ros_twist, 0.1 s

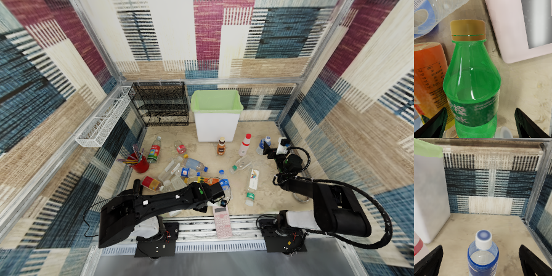R 394 -334 183, 100 2 -2, 2 -100 2, 89. L 141 79 57, 28 -3 -96, -92 26 -28, 78. Camera -44 56 795, 62 -1 -78, -3 -100 -1

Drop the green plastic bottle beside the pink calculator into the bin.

right_twist: {linear: {x: -0.044, y: 0.074, z: 0.000}, angular: {x: -0.08, y: 0.13, z: 0.18}}
right_gripper: {position: 0.090}
left_twist: {linear: {x: 0.012, y: -0.007, z: -0.036}, angular: {x: 0.00, y: 0.00, z: 0.00}}
left_gripper: {position: 0.076}
